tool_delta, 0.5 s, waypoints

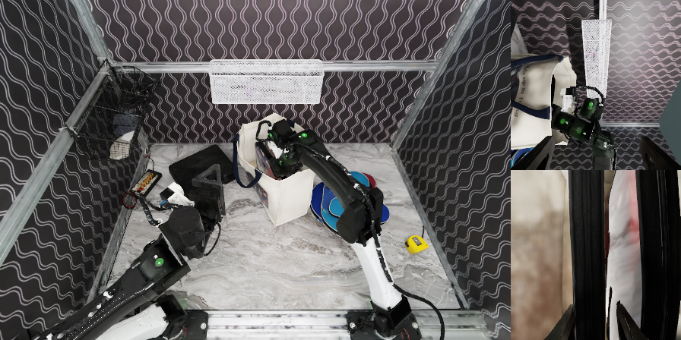R 87 735 598, -13 93 35, 91 -3 41, 38. L -98 526 400, 21 1 98, 1 -100 1, 83. Camera 892, 0 77 63, 100 0 0

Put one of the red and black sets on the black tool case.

R498496523503499501499 L500500500500500500499
